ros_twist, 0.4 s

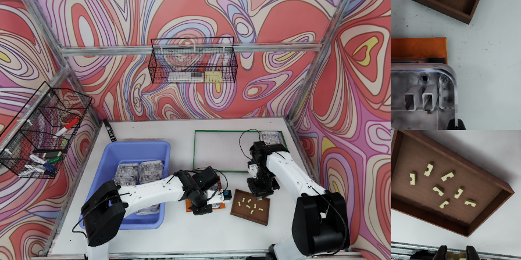R 223 -279 107, -16 -3 -99, 16 -99 0, 16. L 203 -75 66, 3 -32 -95, -100 -6 -1, 2. Camera -100 -44 873, 66 1 -75, -1 -100 -3

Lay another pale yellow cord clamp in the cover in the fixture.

right_twist: {linear: {x: 0.000, y: 0.000, z: 0.000}, angular: {x: 0.00, y: 0.00, z: 0.00}}
right_gripper: {position: 0.011}
left_twist: {linear: {x: 0.024, y: -0.006, z: 0.003}, angular: {x: -0.03, y: -0.03, z: 0.05}}
left_gripper: {position: 0.014}
